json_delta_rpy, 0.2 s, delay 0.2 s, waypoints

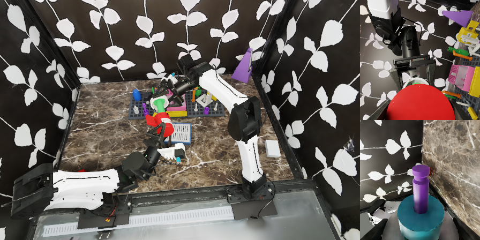R 353 51 256, -23 88 -41, 1 -42 -91, 75. L 207 34 256, 87 -48 7, -8 -27 -96, 64. Camera -160 3 880, 55 -4 -84, -9 -100 -1

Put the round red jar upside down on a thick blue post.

{"right": {"position": {"x": 3.6, "y": -1.3, "z": -8.3}, "rotation": {"roll": -1.3, "pitch": 0.7, "yaw": -0.5}, "grip": 0.38}, "left": {"position": {"x": -5.7, "y": -4.3, "z": 2.0}, "rotation": {"roll": 0.1, "pitch": -1.4, "yaw": -2.6}, "grip": 0.25}}
